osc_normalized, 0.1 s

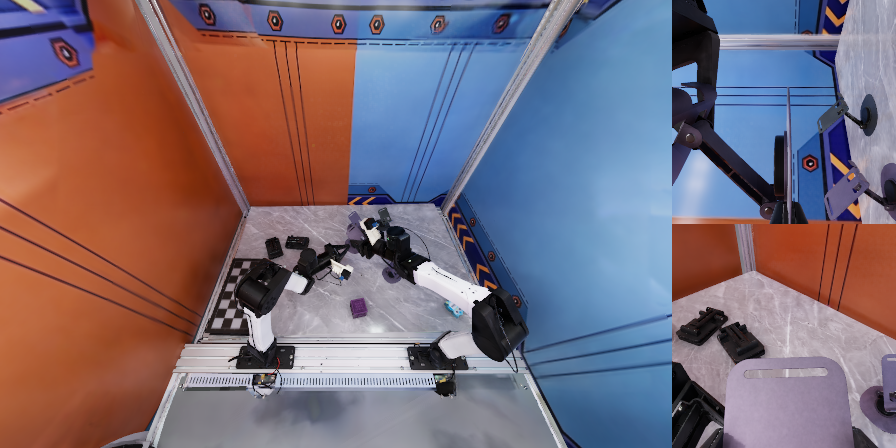R 372 -29 228, 65 69 -31, 73 -69 0, 59. L 369 12 163, 56 -83 3, 2 -2 -100, 2. Camera -114 55 885, 64 0 -76, 0 -100 0

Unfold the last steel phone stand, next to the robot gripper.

[0.010, 0.009, -0.006, 0.007, 0.000, -0.001, 0.09, 0.001, 0.003, -0.001, 0.001, -0.001, 0.009, 1.00]
